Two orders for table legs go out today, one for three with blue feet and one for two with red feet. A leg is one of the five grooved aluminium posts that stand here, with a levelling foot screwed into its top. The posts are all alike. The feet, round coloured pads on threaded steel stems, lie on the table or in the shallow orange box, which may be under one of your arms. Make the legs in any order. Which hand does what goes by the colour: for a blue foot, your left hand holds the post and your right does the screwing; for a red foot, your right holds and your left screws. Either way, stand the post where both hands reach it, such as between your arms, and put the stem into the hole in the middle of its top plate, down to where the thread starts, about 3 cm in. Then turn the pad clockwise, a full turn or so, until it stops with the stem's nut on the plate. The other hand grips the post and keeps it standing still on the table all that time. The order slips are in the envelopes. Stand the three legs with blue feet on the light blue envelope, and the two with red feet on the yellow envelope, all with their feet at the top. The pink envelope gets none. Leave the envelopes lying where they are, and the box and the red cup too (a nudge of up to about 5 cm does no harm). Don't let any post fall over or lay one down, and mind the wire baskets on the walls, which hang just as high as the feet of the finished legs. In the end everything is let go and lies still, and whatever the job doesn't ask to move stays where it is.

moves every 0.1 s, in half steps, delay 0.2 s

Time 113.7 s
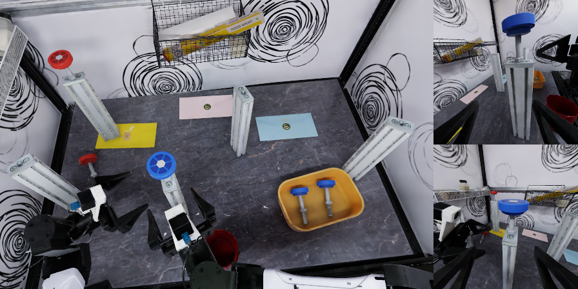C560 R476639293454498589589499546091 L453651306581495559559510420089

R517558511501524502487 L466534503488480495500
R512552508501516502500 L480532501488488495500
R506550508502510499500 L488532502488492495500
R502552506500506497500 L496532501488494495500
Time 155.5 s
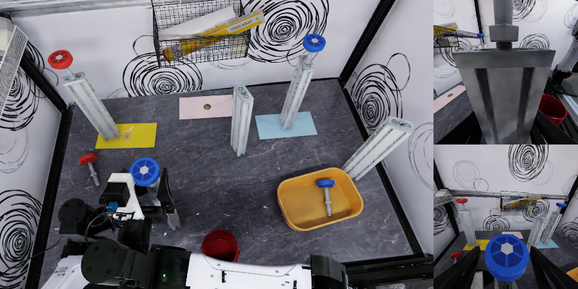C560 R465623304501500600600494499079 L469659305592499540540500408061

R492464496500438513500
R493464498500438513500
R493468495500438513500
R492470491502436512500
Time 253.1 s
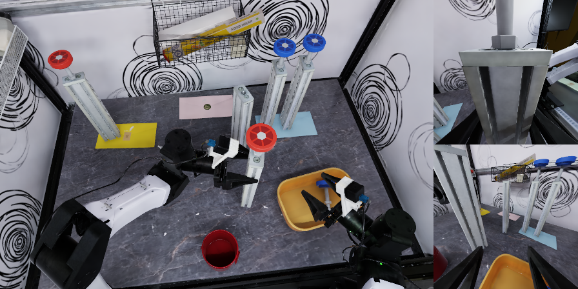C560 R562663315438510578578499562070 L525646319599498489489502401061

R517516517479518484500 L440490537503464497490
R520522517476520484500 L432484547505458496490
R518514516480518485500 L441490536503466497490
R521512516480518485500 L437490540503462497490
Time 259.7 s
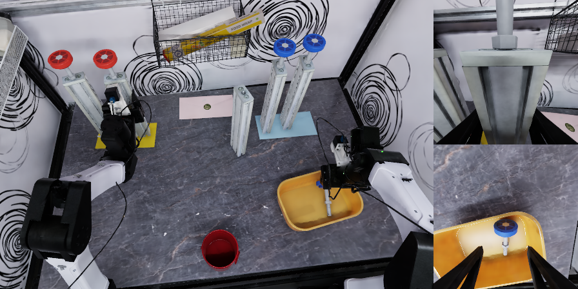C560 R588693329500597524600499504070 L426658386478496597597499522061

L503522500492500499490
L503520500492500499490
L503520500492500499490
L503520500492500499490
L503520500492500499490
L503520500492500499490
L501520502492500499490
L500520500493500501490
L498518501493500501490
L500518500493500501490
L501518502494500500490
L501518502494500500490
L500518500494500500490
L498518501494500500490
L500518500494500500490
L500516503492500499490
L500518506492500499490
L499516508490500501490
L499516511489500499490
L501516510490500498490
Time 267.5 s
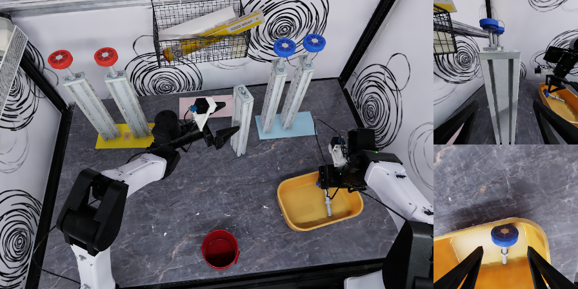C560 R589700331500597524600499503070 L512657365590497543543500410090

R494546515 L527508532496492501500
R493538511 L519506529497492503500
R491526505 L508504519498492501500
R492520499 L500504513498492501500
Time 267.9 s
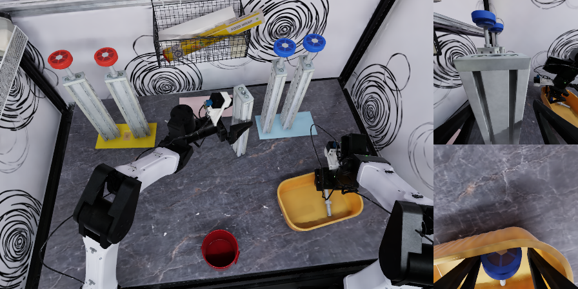C560 R589709334501597524600499502070 L520658369590498543543500410090

R492514494 L496504511500494500500
R492514494 L495504509500494500500
R492514494 L495502509
R492514494 L495500509
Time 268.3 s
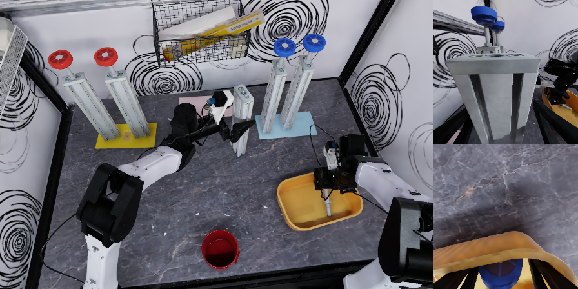C560 R589710335501597525600498502070 L521658370590499544544499410090

R492512494498500501469 L495500507500496500460
R495506494498500501469 L497500505500496500460
R499502496498500501482 L498500504500498500468
R499502496498500501482 L500500500500500500479
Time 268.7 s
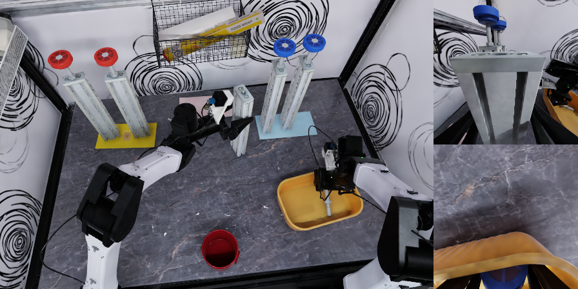C560 R589712335501597525600498502058 L521658371589499546546499411066

R499502496498500501482 L500500500500500500479
R500502494 L500500500500500500479
R500502494 L500500500
R500502494
R500478494 L499482498
R500452494 L499464498
R500422494 L499448498
R502394499 L499432496
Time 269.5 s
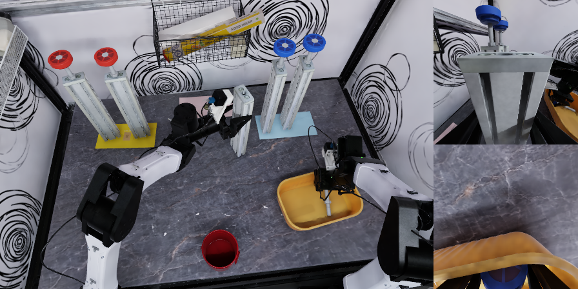C560 R589712335501597525600498502058 L521658371589499546546499411061

R502396506 L498432494
R501416502 L495434491506502498490
R501444492 L495434488509502495490
R501458489 L495434488510500494490
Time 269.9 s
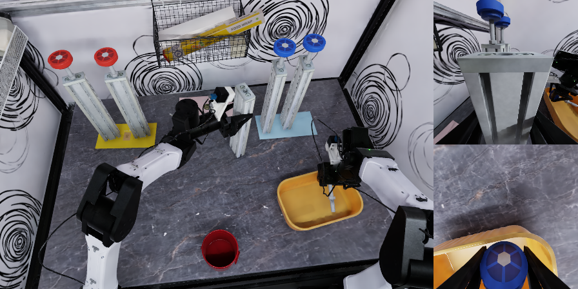C560 R589701335501597524600498502058 L521658372588503547547496412061

R502454496 L494434490510500494490
R503448503 L494434490510500494490
R504448505507500499490 L494436490510500494490
R504454505507500499490 L495436491512500493490
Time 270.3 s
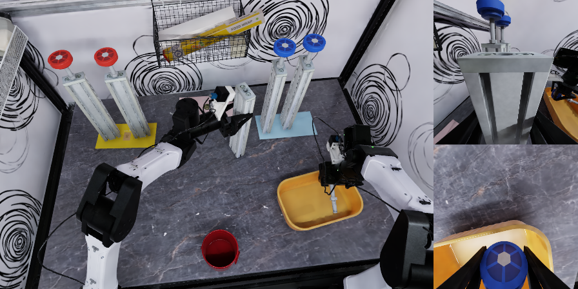C560 R588699333501598521600499502058 L521658372588504547547496412061

R503458503507500499490 L496436493515500493490
R504460505507500499490 L498438494516500491490
R502462506507500499490 L498438494518500490490
R504460507509500498490 L499442496518500490490
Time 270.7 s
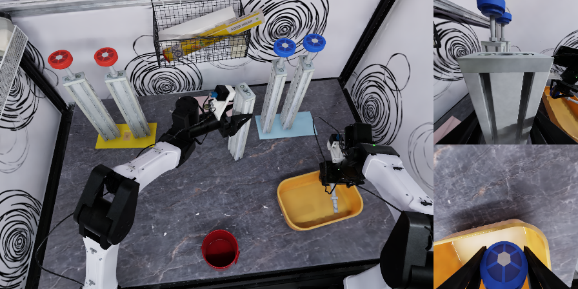C560 R588698333501598520600499502058 L521658372588507546547493412061

R504466507507500499490 L499450498516500491490
R503480503 L500462500515500493490
R502496499 L500476500512500495490
R500504497 L501484502509500498490
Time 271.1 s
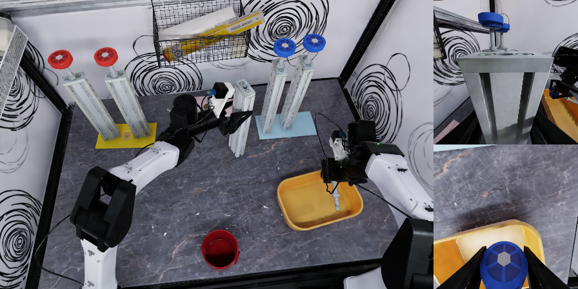C560 R588693334501597524600499502058 L520653371588503547547495412061

R500504497 L501492502
R500504500 L501496502
hold
hold
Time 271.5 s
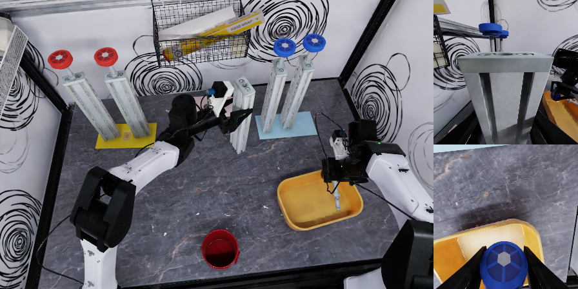C560 R588693334501597524600499502058 L520651371588500547547498412061

hold
hold
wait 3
L500504500
L500506500
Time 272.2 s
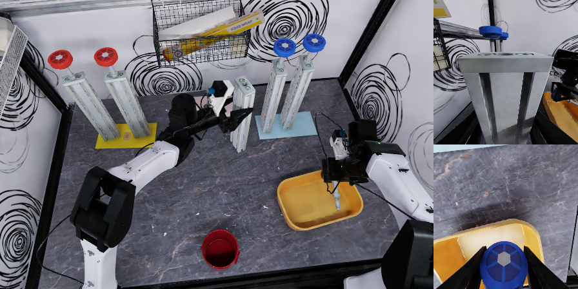C560 R588693334501597523600499502058 L520650371588499547547499412061

L500506500
L500506500
L500506500
R485478497506492500490 L490498485
R469452494513486500490 L480488470499504498490
R451432491520476502490 L465488449
R433418486527468504490 L455490434497508500490
R437428485525470505490 L457494437500508500490
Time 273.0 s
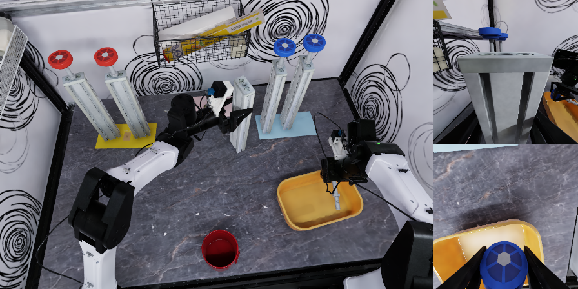C560 R587691334501597525600498505058 L520649370589500546546499411061

R435440479522470508490 L450498437500508500490
R431452474519468507490 L443508435500506500490
R437460475515470508490 L449518439497506500490
R434454477519468510490 L449520436496508501490
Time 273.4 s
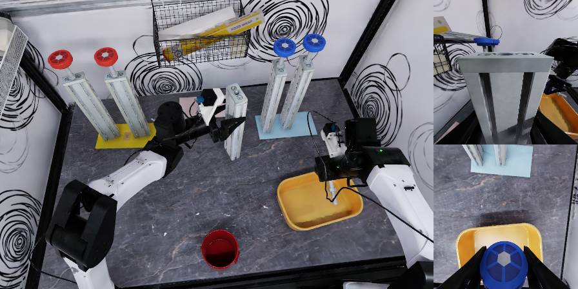C560 R578679334495592539598497520058 L514645359590499543543500410061

R432448478522468510490 L451518432497508500490
R436454480520470512490 L454520436496508501490
R432450481522468513490 L452520433496508501490
R431448483523466515490 L449522433496508501490
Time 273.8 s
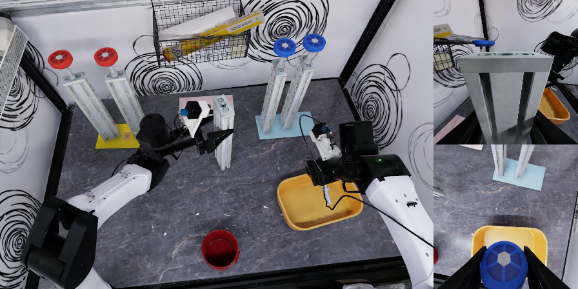C560 R569672331486588545594497534058 L506645349591498541541500409061

R436452486522468513490 L453528438493506501490
R430444485524468516490 L452532436491508502490
R427440488525466518490 L452534433490508503490
R431442490523468518490 L455540441490508503490
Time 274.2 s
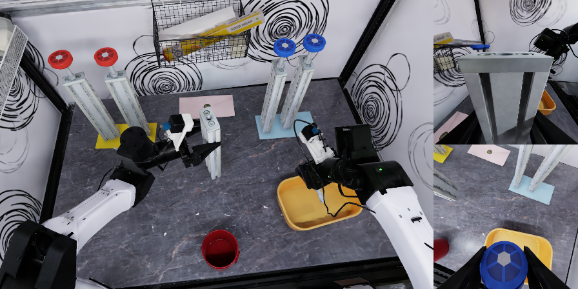C560 R560666329475583550588498547058 L499643339592497538538502408061

R429434490525466521490 L454544436487508503490
R424424491529464522490 L453550435485508504490
R431422493529468522490 L458554444483508504490
R425412492531464524490 L462556446483508504490
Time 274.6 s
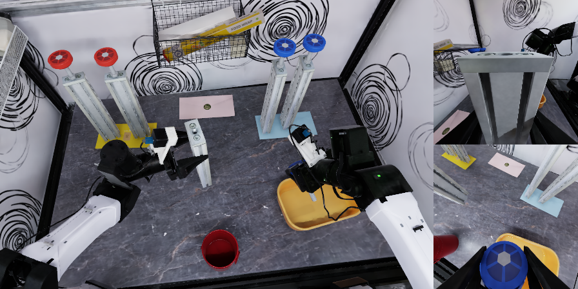C560 R551662326463579550580500560058 L491641329594495535535505407061

R423406492530462527490 L463560447480508504490
R430416491528466524490 L468566456478506505490
R426414489528464527490 L471572462477506504490
R423414486526462528490 L475578467477504504490
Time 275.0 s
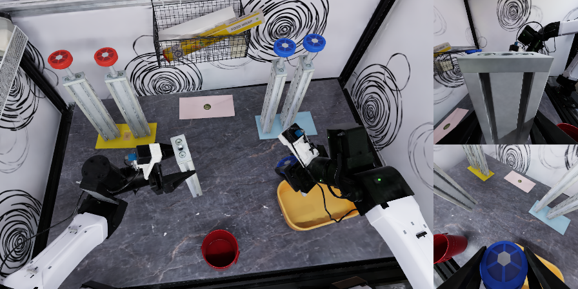C560 R542654325450571550570500571058 L485641319595495532532508406061

R433420488525466526490 L478580477474502503490
R426416489524462529490 L485586489474502503490
R422416487523460530490 L493584498476502502490
R430426488520464527490 L495582504477500501490
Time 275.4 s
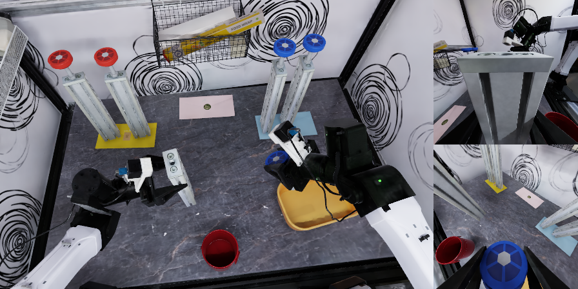C560 R533646323436561547559500581058 L481645313596495529529508405061

R426420484520462530490 L496586508473498502490
R425414482519460531490 L496588511471498503490
R433422483519464529490 L495580509473496502490
R429418481517462530490 L495574509473496502490
